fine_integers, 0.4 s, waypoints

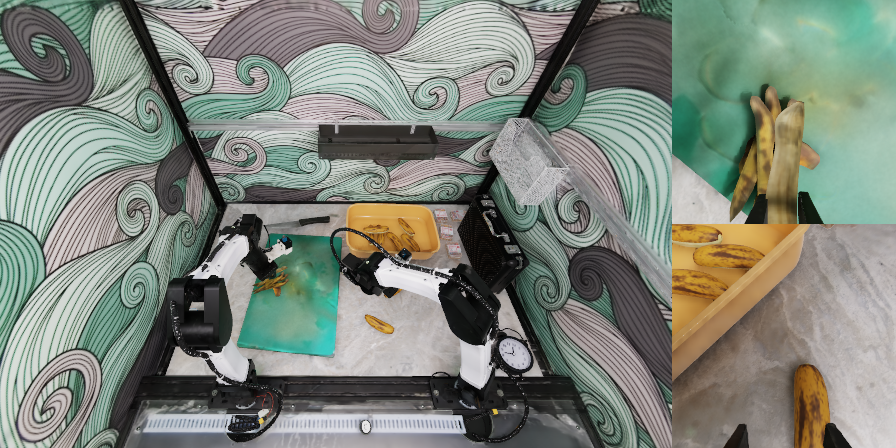R 323 -132 94, 52 -54 -67, -76 -65 -7, 40. L 326 273 101, 12 -20 -97, -75 -67 4, 15. Camera -134 62 892, 65 0 -76, 0 -100 0
32261,-13191,9428,23765,-11345,11060,4025,32619,27266,10080,27359,-12167,2947,1522

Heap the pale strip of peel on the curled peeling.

30337,-13415,5894,22726,-11729,10078,4007,32098,28087,7340,27886,-11540,3479,882
